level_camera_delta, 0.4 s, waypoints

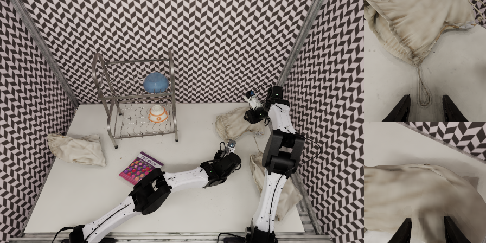R 334 784 673, -27 81 52, 88 -2 48, 44. L 215 857 499, 36 45 81, 91 2 -41, 40. Camera 889, 0 78 63, 100 1 0

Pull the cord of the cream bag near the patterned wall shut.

R498512497496500501501 L501520514499495500501
